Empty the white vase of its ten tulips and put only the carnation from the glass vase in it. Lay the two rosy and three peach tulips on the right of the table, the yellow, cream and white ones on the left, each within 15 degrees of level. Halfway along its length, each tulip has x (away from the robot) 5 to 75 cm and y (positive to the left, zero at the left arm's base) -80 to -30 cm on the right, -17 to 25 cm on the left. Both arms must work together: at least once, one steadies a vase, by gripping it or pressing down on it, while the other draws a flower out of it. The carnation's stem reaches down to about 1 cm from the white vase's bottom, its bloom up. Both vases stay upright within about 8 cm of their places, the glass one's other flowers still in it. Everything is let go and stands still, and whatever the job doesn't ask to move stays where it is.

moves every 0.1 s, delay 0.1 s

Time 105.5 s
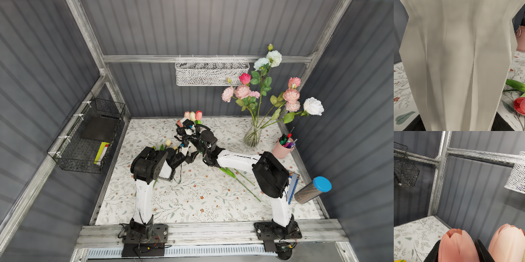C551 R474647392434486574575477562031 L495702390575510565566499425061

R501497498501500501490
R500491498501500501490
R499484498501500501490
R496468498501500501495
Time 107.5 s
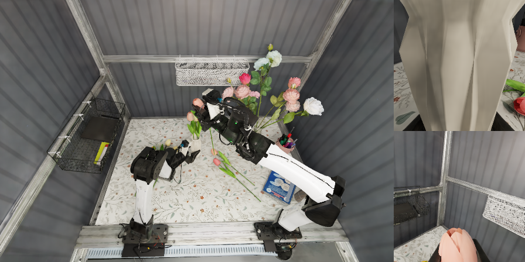C551 R498598366433494574574488567026 L495702390575510565566499425061

R533601487469495476500
R533605485468495475500
R534600480469494476500
R534595477472494477500
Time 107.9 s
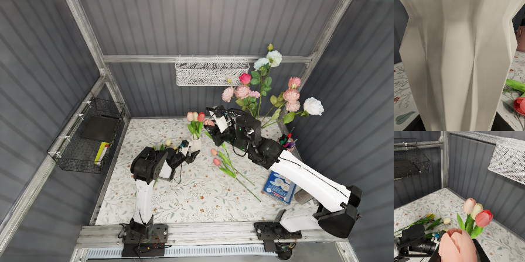C551 R509629365434533568570492571026 L495702390575510565566499425061

R533593477473494478500
R530594478475495479500
R527594480477495479500
R522594485480494481500
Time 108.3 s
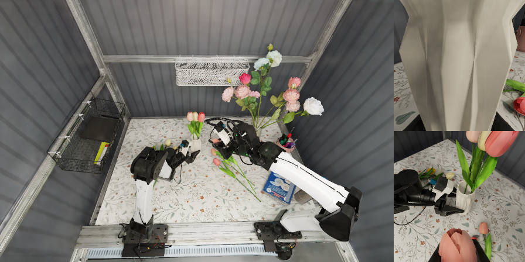C551 R517655361442560555567497574026 L495702390575510565566499425061

R517596490483494482500
R507596496487495486500
R498591501492495490500
R490577507498496496500
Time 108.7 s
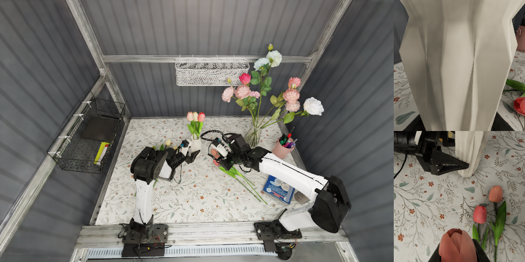C551 R523691358456582537565501576026 L495702390575510565566499425061

R485567512503497500500
R485554512505497503500
R486547511507497504500
R490533509507498504500
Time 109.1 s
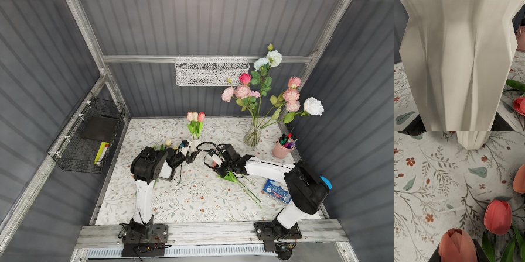C551 R521714360458584534565502576026 L495702390575510565566499425061

R491523507506498504500
R493509505506498503500
R494502504505498503500
R497500500504498501500
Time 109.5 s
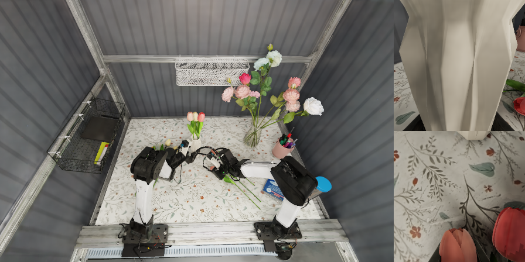C551 R520719362456582537565501576026 L495702390575510565566499425061

R499501498502498500500
R500503496
R501504495
R501504495
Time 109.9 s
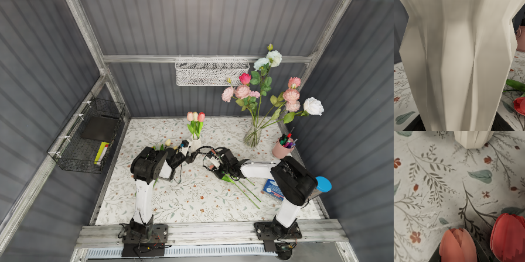C551 R519719363455581538565501576026 L495702390575510565566499425061

R500503496
R500501498
hold
hold
